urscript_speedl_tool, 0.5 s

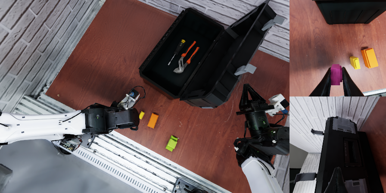R 351 527 152, -13 2 99, 0 100 -2, 0. L -74 682 101, 28 87 40, 81 1 -59, 23. Camera 754, -1 97 22, 100 1 0

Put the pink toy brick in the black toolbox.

speedl(in_tool([0.000, 0.000, 0.000, 0.00, 0.00, 0.00]), a=5) # right
rq_move(255) # right
speedl(in_tool([0.155, 0.020, -0.053, 0.00, 0.02, -0.01]), a=5) # left
rq_move(255) # left
